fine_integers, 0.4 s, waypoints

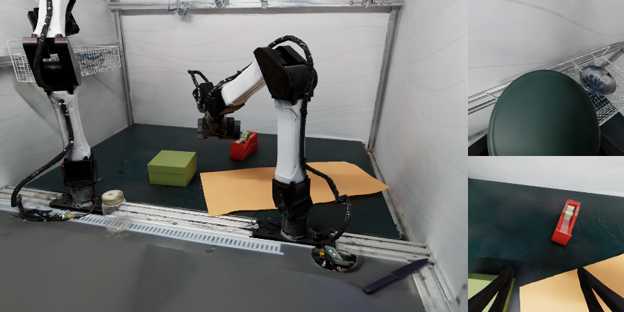R 326 -16 131, 78 14 -61, 18 -98 0, 94. L 230 509 457, 40 74 -54, 89 -46 2, 79. Camera -679 -314 495, 89 22 -39, 24 -97 0
32571,-1650,13117,-27450,-2454,-13421,9442,22957,50896,45730,-20432,-12569,-11326,7943

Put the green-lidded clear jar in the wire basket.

32563,-1654,13146,-27428,-2442,-13430,9450,22858,51840,40294,-21320,-13608,-9416,3875
